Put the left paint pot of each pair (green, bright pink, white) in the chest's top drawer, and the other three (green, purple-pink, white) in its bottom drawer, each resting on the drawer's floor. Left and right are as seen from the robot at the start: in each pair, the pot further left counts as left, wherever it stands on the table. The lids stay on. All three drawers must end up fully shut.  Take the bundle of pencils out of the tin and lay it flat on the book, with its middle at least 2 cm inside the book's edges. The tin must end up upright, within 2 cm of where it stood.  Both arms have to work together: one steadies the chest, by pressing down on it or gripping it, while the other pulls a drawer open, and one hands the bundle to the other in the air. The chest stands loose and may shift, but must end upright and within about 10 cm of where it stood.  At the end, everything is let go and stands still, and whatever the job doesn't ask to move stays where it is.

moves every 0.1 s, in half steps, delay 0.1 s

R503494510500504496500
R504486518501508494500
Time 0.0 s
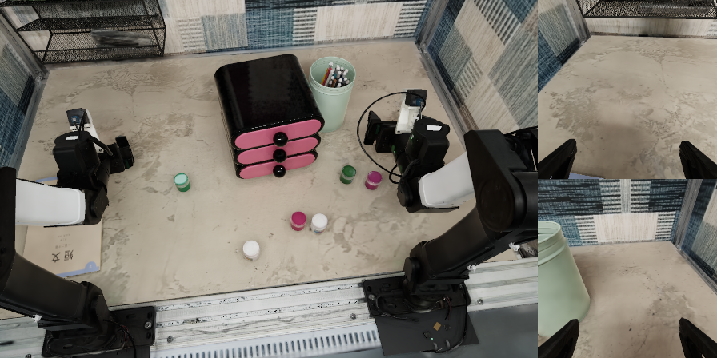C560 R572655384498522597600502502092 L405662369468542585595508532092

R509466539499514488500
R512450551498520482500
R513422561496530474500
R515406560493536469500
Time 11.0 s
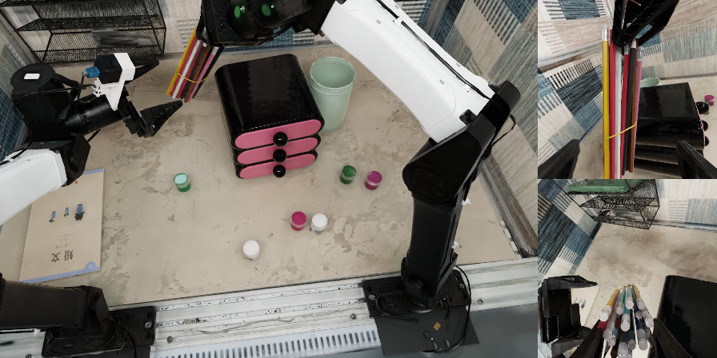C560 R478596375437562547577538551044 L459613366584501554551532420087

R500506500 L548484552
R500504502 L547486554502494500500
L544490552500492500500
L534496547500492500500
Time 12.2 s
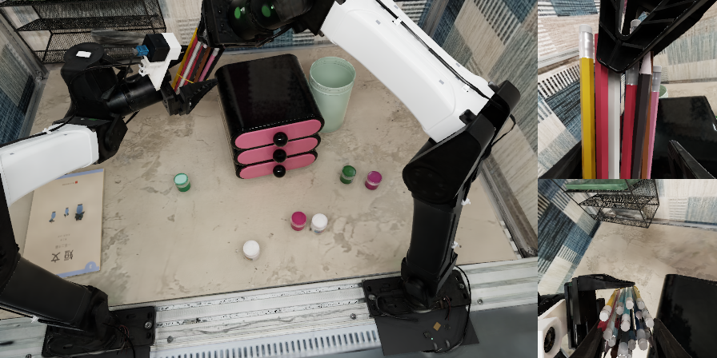C560 R478597375438563547577538551044 L473612376584502555551532420071

L501496516502498500490
L501498514502498500486
R500504502 L501498508500500500491
R500504502 L502498502500500500474
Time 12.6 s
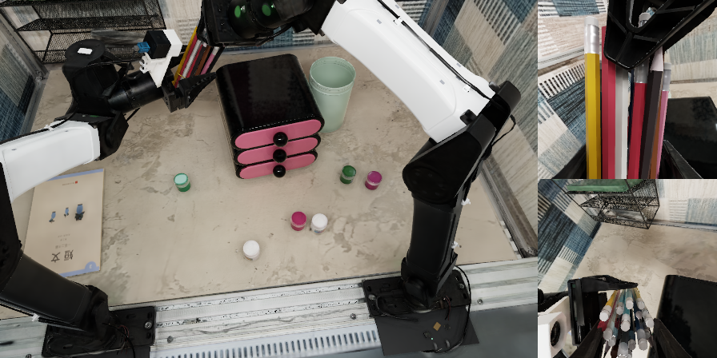C560 R478596375437562547577538551044 L473612378583502556552532421053

R500504502 L502496500500500500478
R500504502 L502498500500500500460
R500504502 L502498500500500500460
R500504502 L502498500500500500460
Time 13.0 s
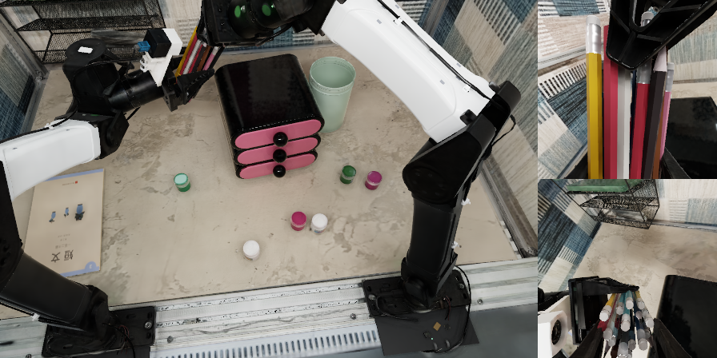C560 R478596375437562547577538551044 L474612378583502555552532421045

R500504502
R500504500500500500514
R500504500500500500513
R500504500500500500525
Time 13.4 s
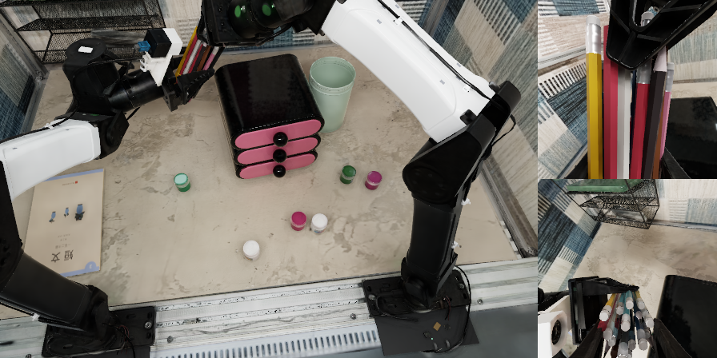C560 R478596375437562547577539552056 L474612378583503555552532421045

R502506498500500498514 L498496500
R508502495498500498508 L496494502
R515492491 L496492500
R523478484 L486492495
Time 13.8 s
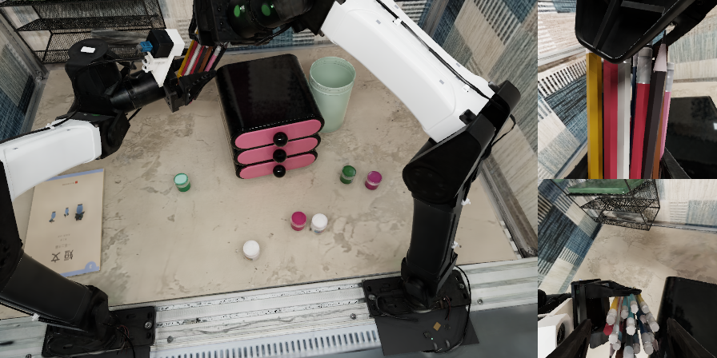C560 R478596376437562547577539552070 L474613378583503555552531420045

R532466479 L479494488
R534460477 L466494479
R534460477 L454496470502500500490
R528470478 L436504470496492500490
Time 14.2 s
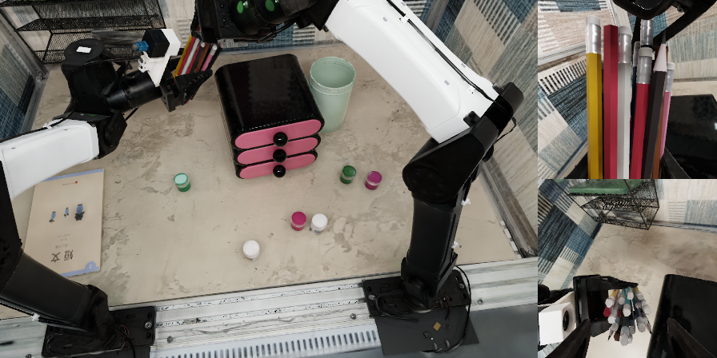C560 R480593374438562547577538551070 L470613378582503557553531421045

R524474480 L424510473490484501490
R520476482 L401532485476470502490
R518476483 L384554496462460503490
R520488482498500498500 L368578496449450504490
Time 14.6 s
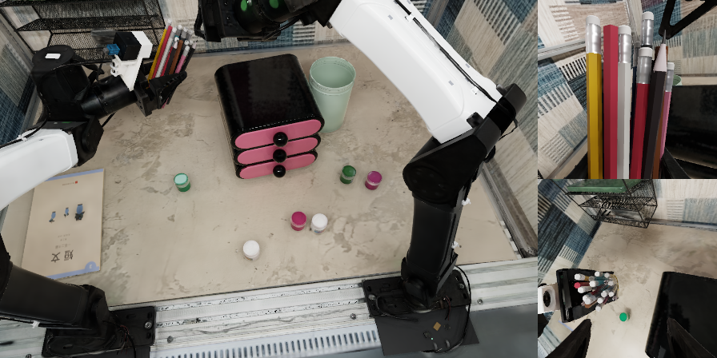C560 R481593374438563547577538551070 L458613377576506565561528426045

R524498478497502494500 L358594496442442503490
R531524473489506487500 L355606477435438504490
R537552467482508478500 L357612463433438504490
R554590459471514465500 L361614442433438504490
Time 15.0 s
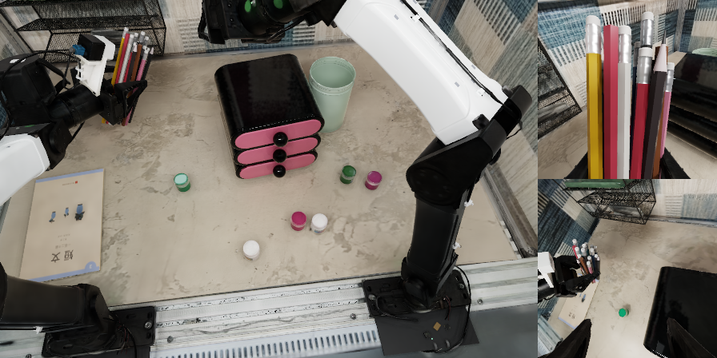C560 R483594372440566545579537549070 L435624379552526581581513443045

R565614447464518455500 L366614426433438504490
R582626433461522446489 L376612405431440504490
R595626424461524440488 L383608387429442504490
R603610423467524441485 L395604368430446502490
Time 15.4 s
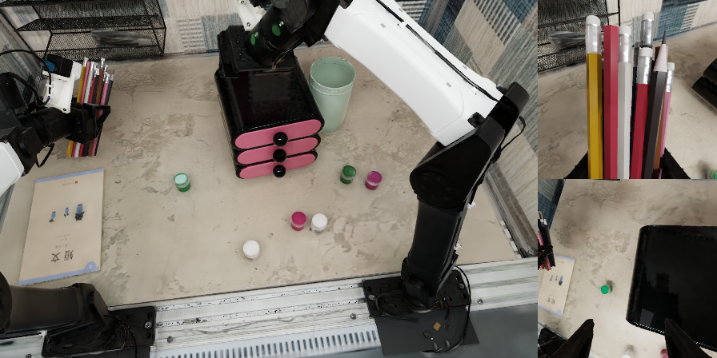C560 R491611365459584536588527538062 L412637371524552582596502471045

R605592427471522443491 L406600355428448500490
R591574442478518452493 L425592343430450498490
R578560455485514461500 L440586336430454498490
R555548471492510471500 L462574340436460496490
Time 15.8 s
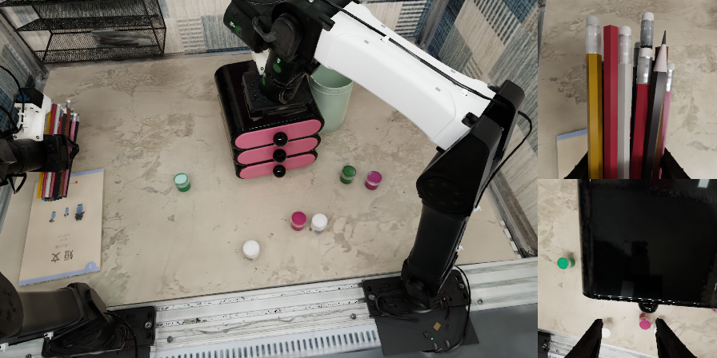C560 R503626356484596524596509528049 L395649353501576564600498500045

R538536483496506482500 L475572347438466495490
R523516490499504490500 L493570371449474491490
R517504493503504494500 L503570392459482492490
R514498495503504494500 L511562423470490493490
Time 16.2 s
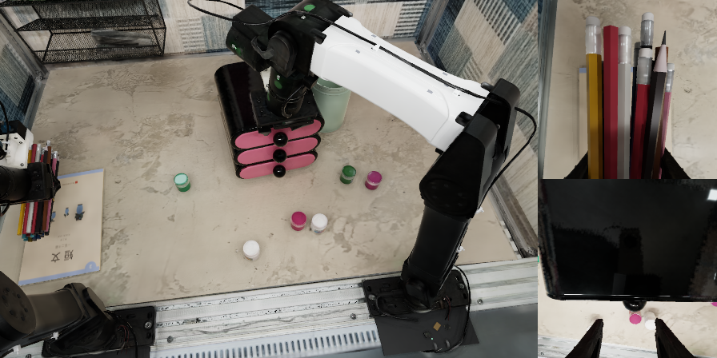C560 R507632354491597521597503525048 L388658334491591541598501519045

R517496493503504494500 L514554449482496494490
R517498493501502494500 L513534467490498495490
R517498493501502494500 L510524477494498495490
R515498491501502494500 L508514483
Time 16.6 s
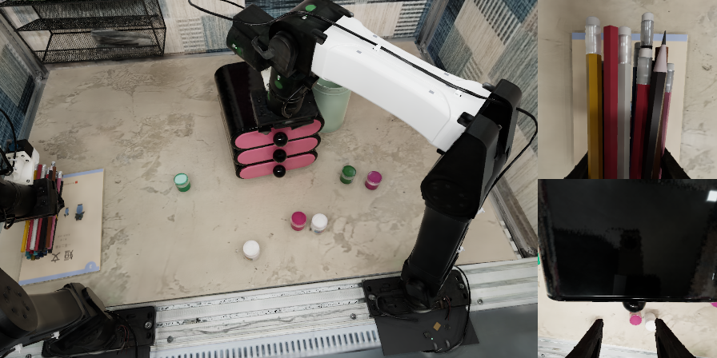C560 R507632354492597522597503525048 L389663329492593535598501521045

R513500493501502494500 L510514483
R509502493 L510514483
R505504494 L510514483
R502502498 L509512485
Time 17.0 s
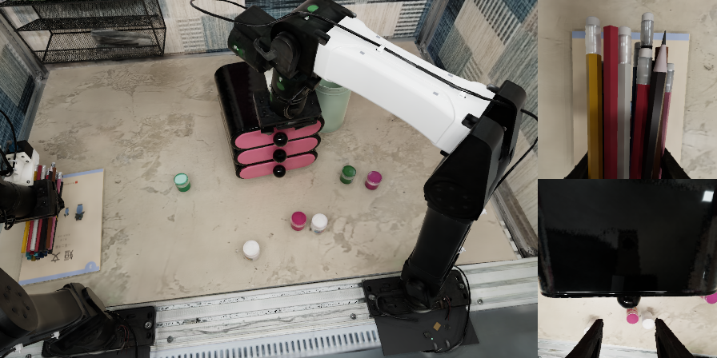C560 R509631353494597523597501524048 L389664329492594534598501521045

L507506489
L505502492
L504500496
L504500496
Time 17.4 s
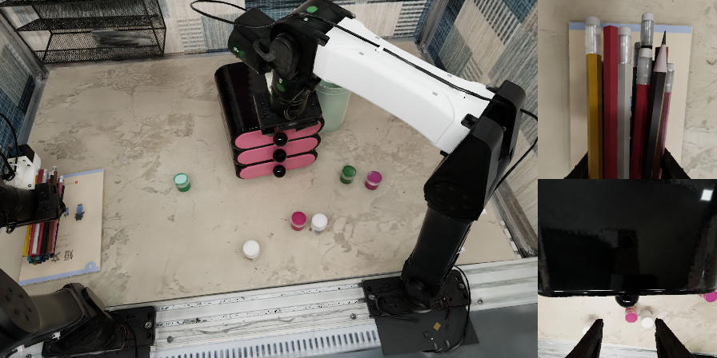C560 R509632353495597522597500524048 L390665328492594534598500522045

L504502496
L504502498
hold
hold
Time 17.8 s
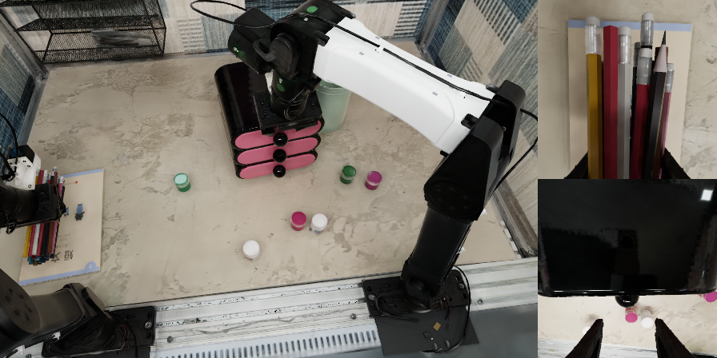C560 R509632353495597522597500524048 L390665327492594533598500522045

hold
R498508502 L502508500
R498518502 L502518500
R496536502 L500532502
R498550502 L495542506
R495552508 L493544511
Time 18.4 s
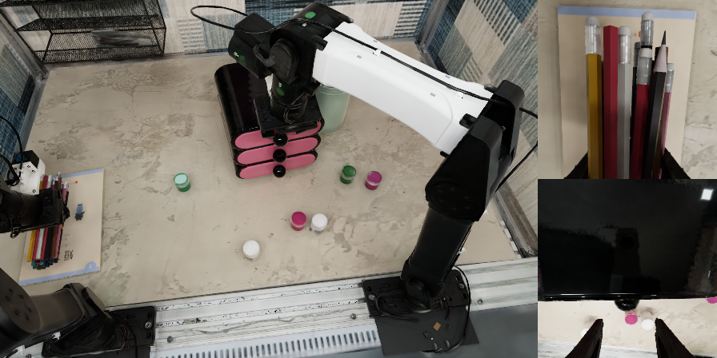C560 R509636352496598521597499524048 L391669325494595532598499522045

R491546513 L491542513
R488536517 L488532517506502505490
R490530517 L488524517506502505490
R495520514 L488514517506502505490
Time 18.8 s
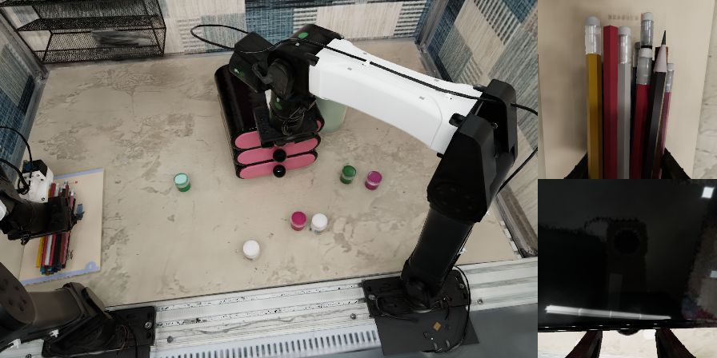C560 R509642353496598522597499524048 L391675325494595531598499522045

R497514508 L491508515
R499510506500498502495 L493504513
R502508504500498500495 L495504510
R502508502498498500493 L495506508502500500514
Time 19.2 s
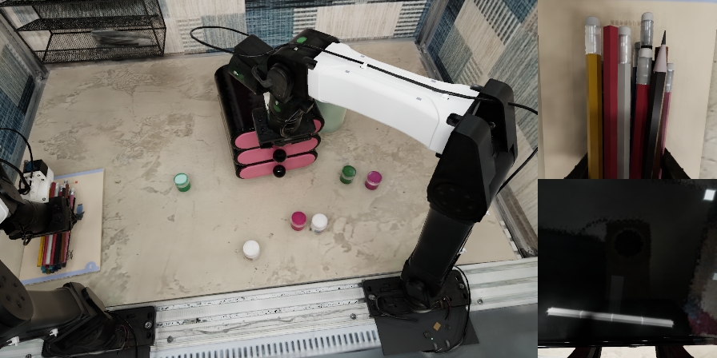C560 R508643354494597523597500524045 L391675326493594533598500522045

R502508502498498500495 L497506506500500500513
R502508502498500500476 L497504506500500500521
R502508502498500500478 L500504502500500500510
R498506500498500500471 L500490502500500500506
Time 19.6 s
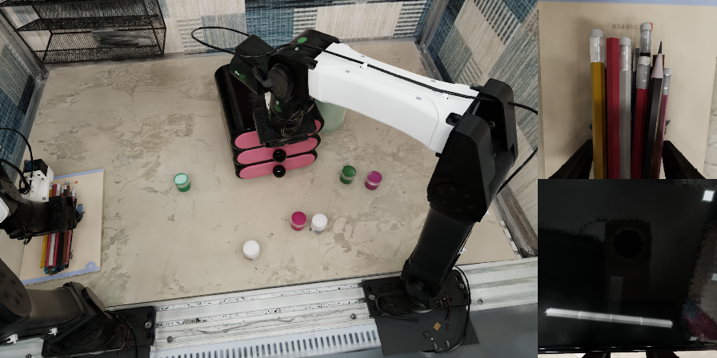C560 R508644354495597523597500524030 L390676327492594533598500522063

R498506498498500502471 L500478500
R498506498498500502471 L500462498
R498506500 L500444500
R495506508498498500490 L500422518504504502500
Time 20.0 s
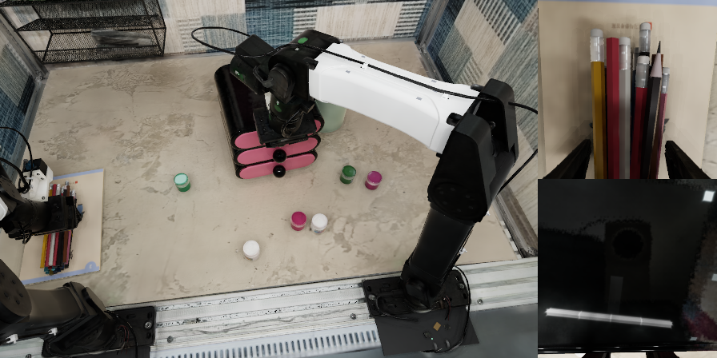C560 R508644354495597523597500524030 L390673327493594533598500522066

R493506513498496500490 L503414530508508505500
R486506527498492500490 L515412562514516505500
R479506538498488500490 L527414587518522506500
R469506552500484500490 L546414614524530502489
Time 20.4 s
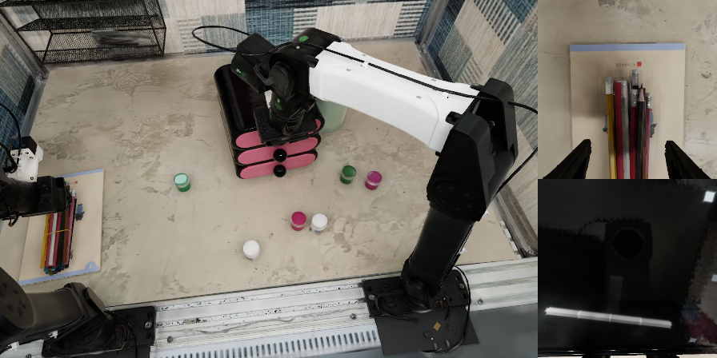C560 R508644356494597522597500526030 L390660336491591541599504514066

R463506557502480500490 L559420630526532498489
R461506557502480502490 L577428633528534496481
R461506553504480502490 L585428634531534495487
R464506545506482503490 L597424631533534493482
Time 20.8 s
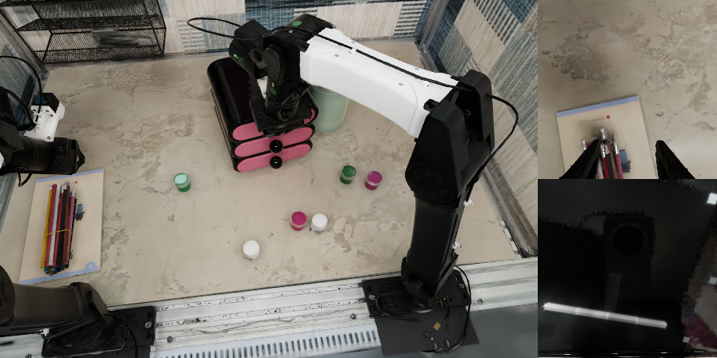C560 R506644362493598519595500532030 L402651356501585552600503492043

R466506539506486503490 L603422629535532491488
R469506529506488503490 L616422621535534489483
R472506526506490503490 L625422613533534487489
R474506522506492503490 L634422602533534487484
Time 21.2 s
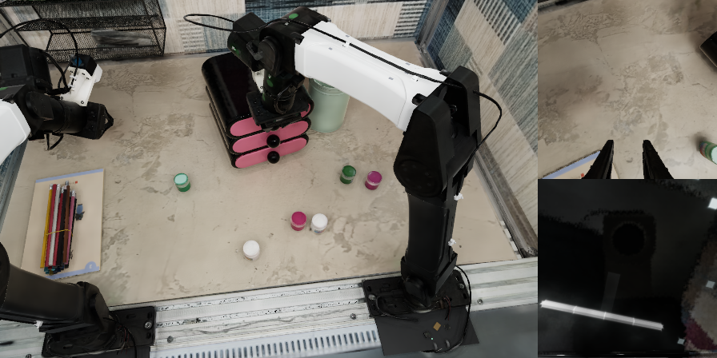C560 R505644365493598518594500535030 L418643372514578561597502475024

R474506520506494503490 L640422595531534485489
R474506520506494503490 L647424581532534483489
R476506520506494503490 L650424573530534483495
R476506520506494503490 L653428560530532481494
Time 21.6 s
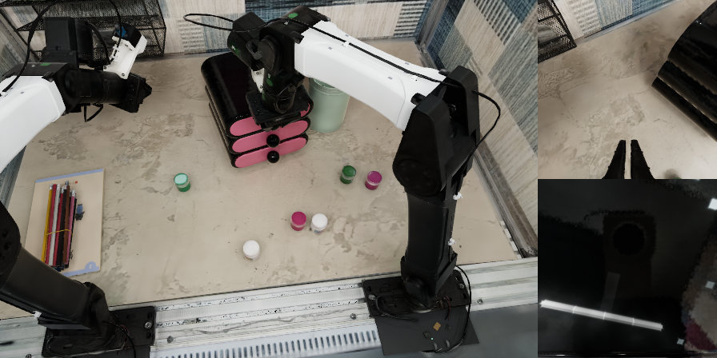C560 R505644365493598518594500535030 L441635385532569565589501455004

R478506518506496503490 L656428552528532480500
R480506518506496503490 L645438537526530480500
R480506518506496503490 L634442530524528480500
R482506517506498503490 L609458522519522484500
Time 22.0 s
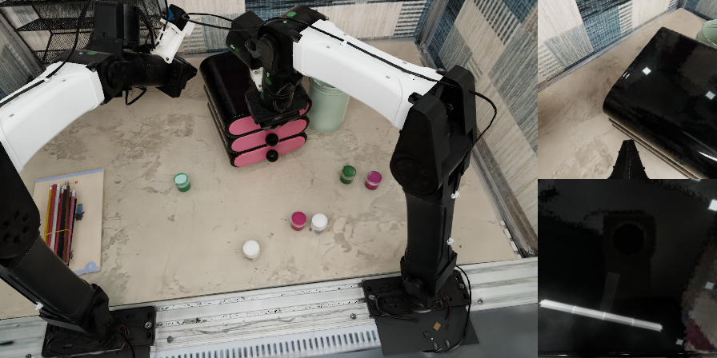C560 R504644366493598518593500536030 L466629391549559564579500439000

R485506513506498503490 L593470520518518483500
R485506513506498503490 L557484517513510487500
R485506513506498503490 L531494517511504491500
R485506513506498503490 L513498513509500493500
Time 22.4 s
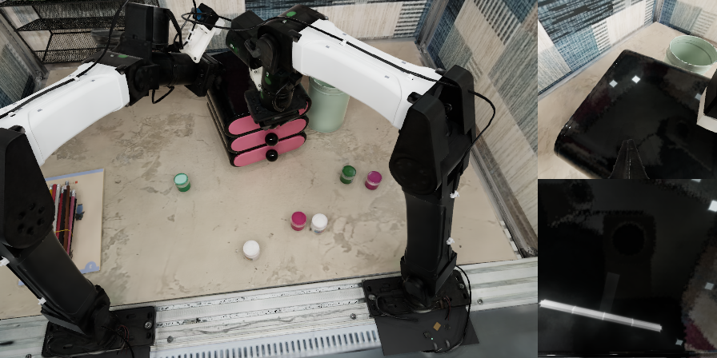C560 R504644366493598518593500537030 L479628392558553562573499431000

R485506513506498503490 L507508511506500495500
R485506513506498503490 L505518506
R485506513506498503490 L505520506
R485506513506498503490 L505522506
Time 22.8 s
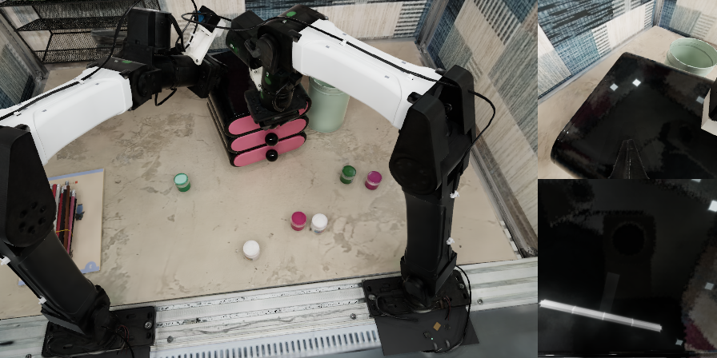C560 R504644366493598518593500537030 L479630393559551563573500431000

R485506513506498503490 L505520506
R485506513506498503490 L505522506
R485506513506498503490 L504528504
R485506513506498503490 L502536502
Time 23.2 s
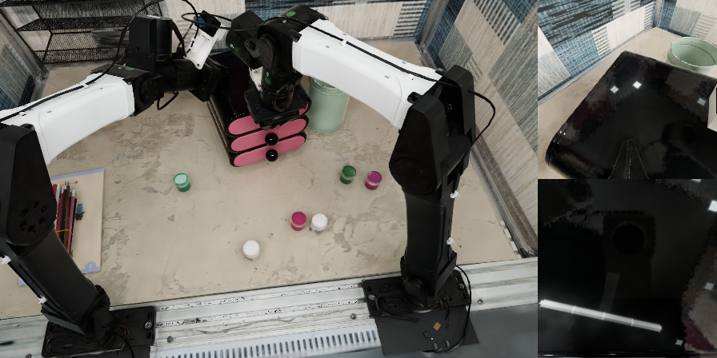C560 R504644366493598518593500537030 L480631393560548564572501431000

R485506513506498503490 L502544502
R485506513506498503490 L500550500492498499500
R485506513506498503490 L500558498490498501500
R485506513506498503490 L498558496488498501500
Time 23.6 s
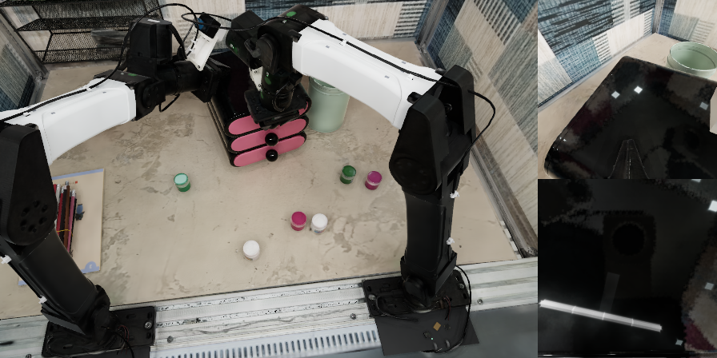C560 R504644366493598518593500537030 L480631394561544566572503431000

R485506513506498503490 L496558496486498503500
R485506513506498503490 L497558494482498504500
R485506513506498503490 L495558494482498504500
R485506513506498503490 L495558494482496504500
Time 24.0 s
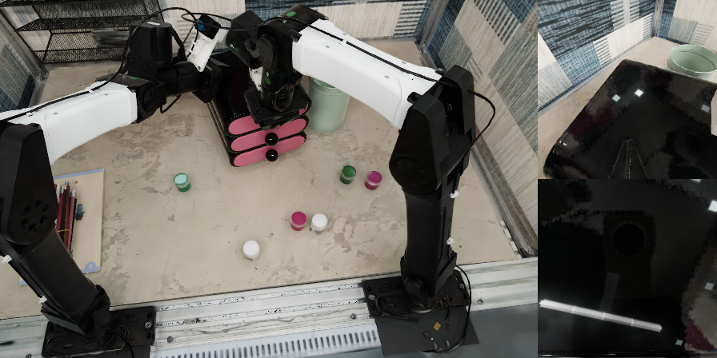C560 R504644366493598518593500537030 L481631395562542566572504430000

R485506513506498503490 L495558492482498504500
R485506513506498503490 L495556492482498504500
R485506513506498503490 L493556489481496506500
R485506513506498503490 L495556490479496506500
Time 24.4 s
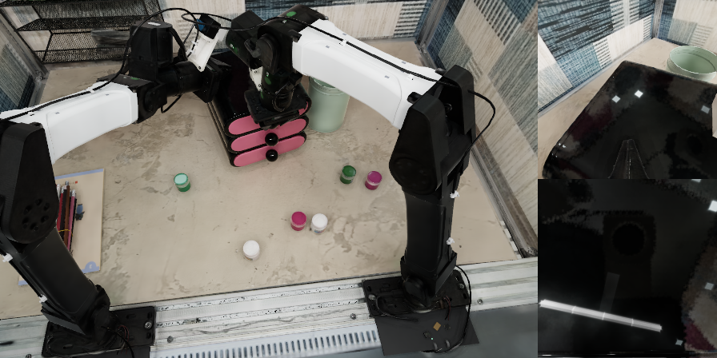C560 R504644366493598518593500537030 L481631395562541567572504430000

R485506513506498503490 L493554489481498506500
R485506513506498503490 L493552489481498506500
R490506503506498503490 L493552489481498506500
R495506494506498503490 L495552490481498506500
R505506470 L495552490481498506500
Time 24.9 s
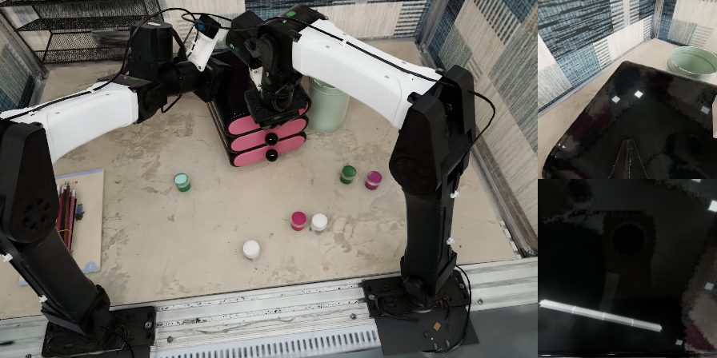C560 R504644366492598519593500537030 L481631395562541567572504430000

R515506447 L493552489481498506500
R527504416498500500490 L493552489481498506500
R537504395494502497490 L493552489481498506500
R542502383490502495490 L495552490481498506500
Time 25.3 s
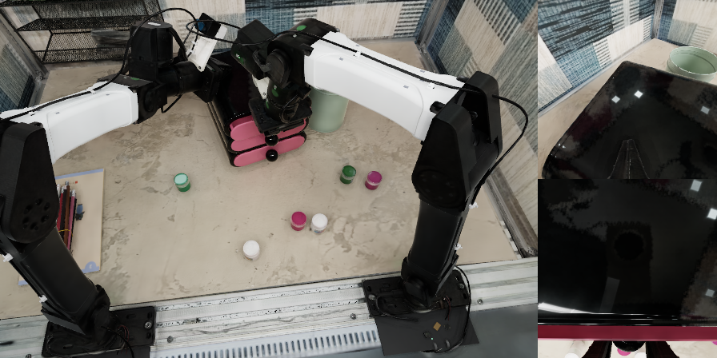C560 R507644359490597523593501538030 L481631395562541567572504430000

R545500379490504495490 L495552490481498506500
R542500389490504495490 L493552489481498506500
R543498397491504493490 L493552489481498506500
R538498415491502493490 L493552489481498506500
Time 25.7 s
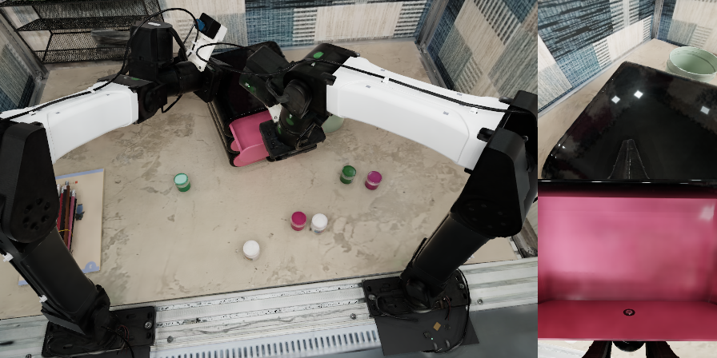C560 R511644347490597523593501537030 L481631395563541566572504430000

R534498429491502493490 L493552487481498506500
R529498444491500493490 L493552487481498506500
R526496454491500493490 L493552487481498506500
R526498460491500493514 L493540489481498506500
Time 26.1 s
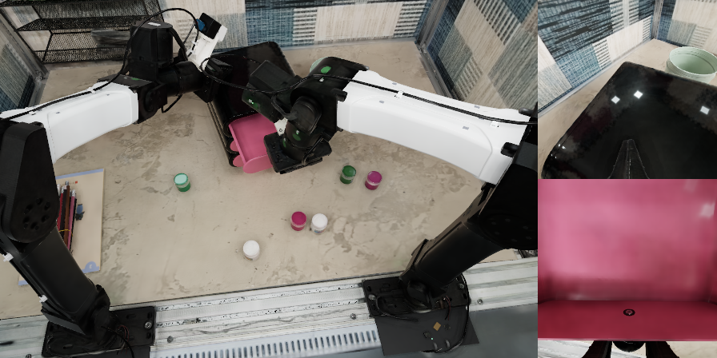C560 R512644341490597523593501536030 L481631395563541566571504430000

R525496462491500493513 L493530489481498506500
R525498462491500493518 L493512489481496506500
R527496466491502493506 L493496487481496506500
R529484472492502495500 L491474487483498507500
